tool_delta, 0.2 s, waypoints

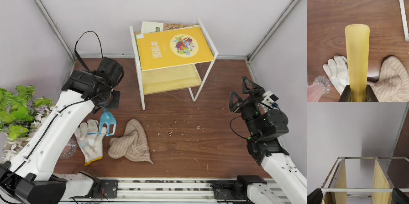R 337 510 344, -12 1 99, 3 100 0, 92. L -180 547 295, -18 92 33, 98 20 -4, 19. Camera 769, 1 88 47, 100 -1 0

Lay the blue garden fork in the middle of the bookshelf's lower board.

R500489496505501501499 L482519457490509526481
